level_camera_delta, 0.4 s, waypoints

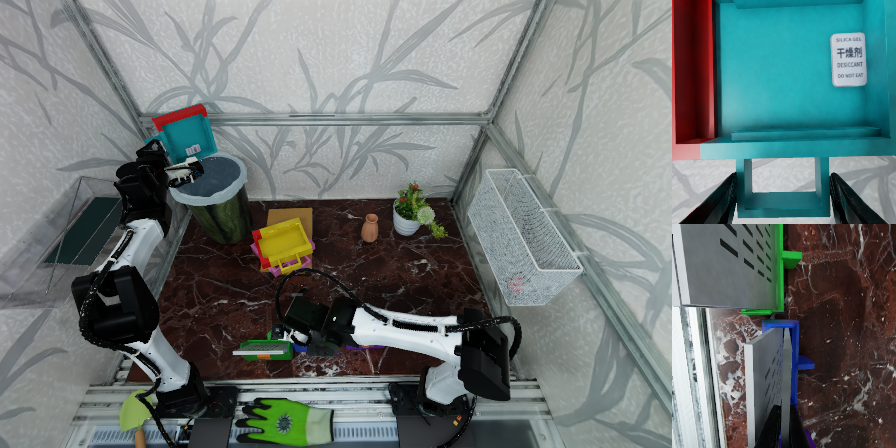R -57 760 248, -27 94 23, 2 -23 97, 4. L -503 490 669, -25 -11 96, -14 99 8, 63. Camera 893, 0 77 64, 100 0 0

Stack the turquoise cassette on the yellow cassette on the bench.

R500500500500500500496 L518477476541500530487
